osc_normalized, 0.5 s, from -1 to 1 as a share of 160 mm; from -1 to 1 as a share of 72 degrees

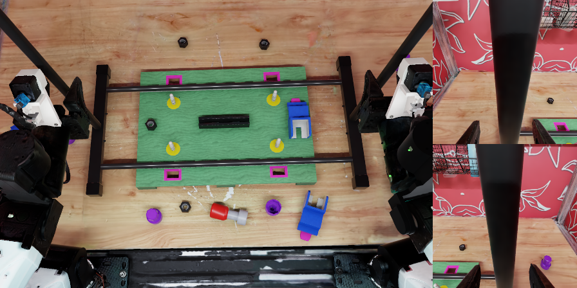R 310 -265 240, 99 1 -15, 1 -100 1, 49. L 309 287 236, 99 1 -16, 1 -100 1, 49. Camera -7 3 846, 32 3 -95, -1 -100 -3

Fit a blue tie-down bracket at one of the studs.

[-0.220, -0.017, -0.078, -0.026, 0.067, 0.002, -0.05, -0.198, -0.009, 0.013, -0.005, 0.016, -0.008, -0.06]
